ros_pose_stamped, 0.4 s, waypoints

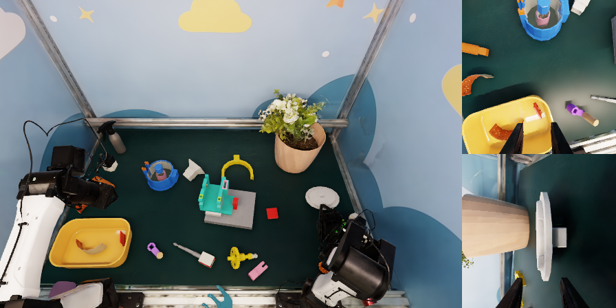R 296 -410 55, 93 0 -38, -37 -17 -91, 42. L 260 307 230, 41 -11 -91, -27 -96 0, 30. Camera -117 -63 898, 63 0 -77, 0 -100 0
right_pose: {position: {x: 0.2956, y: -0.4098, z: 0.0555}, orientation: {x: -0.634, y: 0.535, z: -0.427, w: 0.360}}
right_gripper: {position: 0.0417}
left_pose: {position: {x: 0.2599, y: 0.3069, z: 0.2305}, orientation: {x: 0.968, y: -0.131, z: 0.214, w: 0.027}}
left_gripper: {position: 0.0296}

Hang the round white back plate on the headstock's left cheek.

right_pose: {position: {x: 0.3228, y: -0.4150, z: 0.0498}, orientation: {x: -0.593, y: 0.560, z: -0.482, w: 0.321}}
right_gripper: {position: 0.0422}
left_pose: {position: {x: 0.2599, y: 0.3068, z: 0.2304}, orientation: {x: 0.968, y: -0.131, z: 0.214, w: 0.026}}
left_gripper: {position: 0.0303}
